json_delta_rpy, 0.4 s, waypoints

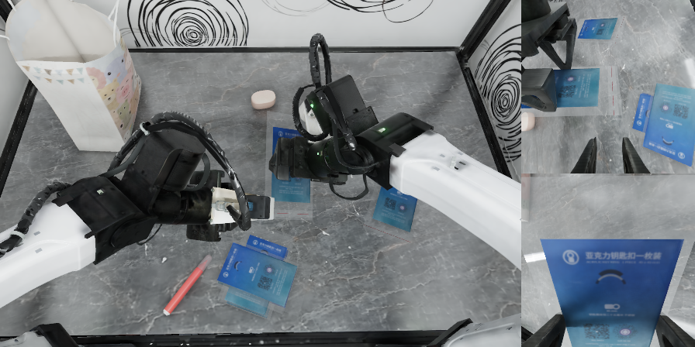R 322 -68 144, 32 42 -85, 12 -91 -40, 79. L 232 20 168, 25 -68 -69, -93 4 -37, 24. Camera 3 1 721, 47 -1 -88, 0 -100 1

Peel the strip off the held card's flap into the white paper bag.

{"right": {"position": {"x": 5.5, "y": -0.9, "z": 4.7}, "rotation": {"roll": 0.3, "pitch": -0.8, "yaw": -0.7}, "grip": 0.70}, "left": {"position": {"x": 0.3, "y": 0.6, "z": 0.5}, "rotation": {"roll": 0.0, "pitch": 0.2, "yaw": 0.2}}}
